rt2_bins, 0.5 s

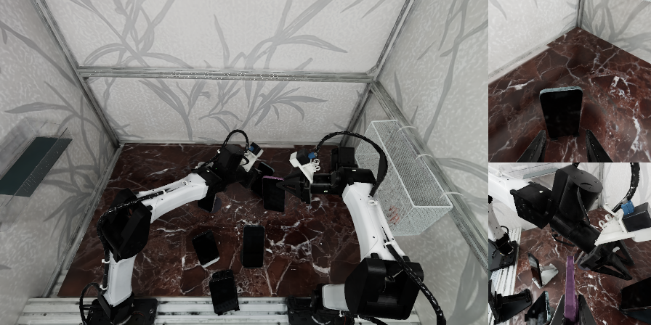R 292 -174 303, 24 92 -31, 94 -30 -16, 11. L 425 -108 193, 55 -64 -53, -74 -68 5, 38. Camera -116 -47 886, 64 -2 -77, 0 -100 2

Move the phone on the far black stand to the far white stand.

0 126 120 130 128 129 121 255 136 117 122 140 129 140 154
